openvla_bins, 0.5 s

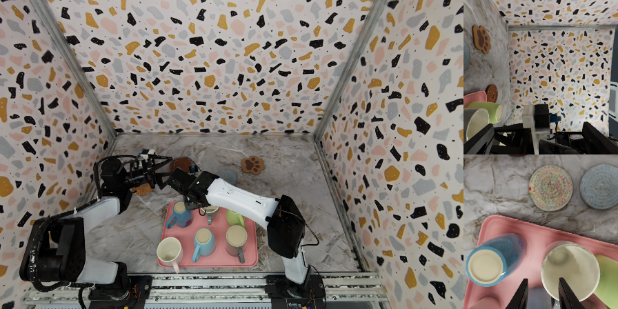R -124 172 816, -13 29 95, 96 -19 19, 32. L -222 49 785, 92 -28 26, 2 -64 -76, 91. Camera 886, 2 -65 -76

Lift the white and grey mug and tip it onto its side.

125 154 160 128 128 128 89 128 128 128 128 128 128 255
